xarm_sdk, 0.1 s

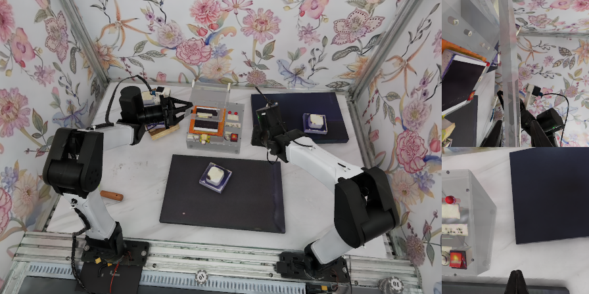R 394 -140 138, 68 9 -73, -1 -99 -12, 0. L 430 118 207, 39 -92 -9, 7 -7 100, 29. Camera -149 -29 865, 55 4 -83, 7 -100 1
right.set_servo_cartesian([393.9, -140.3, 138.0, -170.3, -42.6, -7.0])
right.set_gripper_position(0)
left.set_servo_cartesian([430.3, 117.8, 207.5, 95.2, 2.0, 23.0])
left.set_gripper_position(262)

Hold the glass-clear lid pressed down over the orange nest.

right.set_servo_cartesian([393.9, -140.5, 138.0, -170.3, -42.6, -7.0])
left.set_servo_cartesian([429.7, 124.6, 185.8, 94.1, -10.4, 23.1])
left.set_gripper_position(196)
